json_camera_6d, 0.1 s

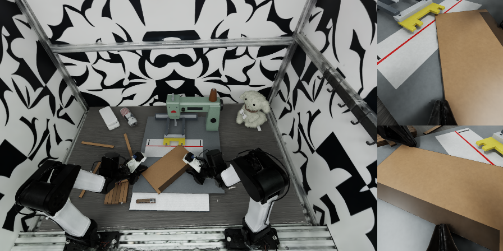R -1 217 922, -75 12 65, 42 -68 60, 0. L -213 208 933, 65 -4 76, 60 64 -48, 0. Camera 875, -2 -64 -77
{"right": {"position": [-0.001, 0.217, 0.922], "rotation": [-0.510, -0.728, -0.458, 0.422, -0.676, 0.605], "gripper": 0.000}, "left": {"position": [-0.213, 0.208, 0.933], "rotation": [0.464, -0.769, -0.440, 0.601, 0.638, -0.482], "gripper": 0.000}}

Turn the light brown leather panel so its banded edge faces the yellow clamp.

{"right": {"position": [0.011, 0.200, 0.939], "rotation": [-0.528, -0.712, -0.462, 0.434, -0.694, 0.574], "gripper": 0.000}, "left": {"position": [-0.196, 0.232, 0.916], "rotation": [0.433, -0.806, -0.404, 0.636, 0.591, -0.496], "gripper": 0.001}}
